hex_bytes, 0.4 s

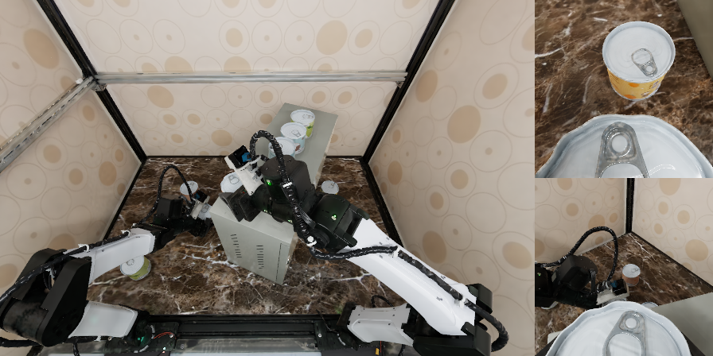R -74 404 313, -72 37 59, 63 0 77, 74. L -230 719 412, 40 69 61, 84 1 -55, 74. Camera 799, 0 77 64, 100 0 0

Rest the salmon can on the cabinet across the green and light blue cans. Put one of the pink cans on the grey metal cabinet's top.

9149357C476C7FE82067687580F78A80080080067B
